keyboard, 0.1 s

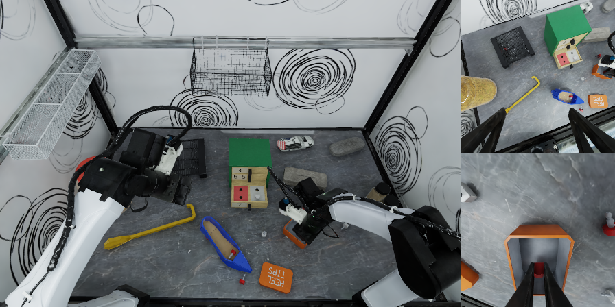R 244 834 354, -7 100 7, 71 1 70, 15. L -149 574 378, 19 84 51, 94 0 -35, 93. Camera 861, 1 76 64, 100 -1 0

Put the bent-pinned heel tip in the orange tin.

R> z13
